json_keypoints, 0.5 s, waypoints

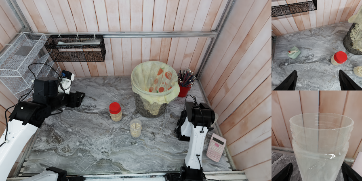R 310 -512 38, 17 -98 -11, -98 -18 2, 90. L 326 218 333, 78 -21 -59, -26 -97 -1, 74. Camera -121 -57 885, 64 -1 -77, -3 -100 -1
{"right": {"points": [288.9, -394.2, 51.2, 363.6, -502.0, 37.2, 255.5, -521.3, 39.3]}, "left": {"points": [232.7, 243.2, 404.0, 313.8, 172.7, 332.7, 338.5, 263.9, 333.2]}}

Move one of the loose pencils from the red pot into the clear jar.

{"right": {"points": [286.2, -393.3, 128.9, 361.2, -499.3, 104.9, 253.7, -520.9, 118.2]}, "left": {"points": [232.6, 243.3, 404.2, 313.7, 172.7, 333.0, 338.4, 264.0, 333.5]}}
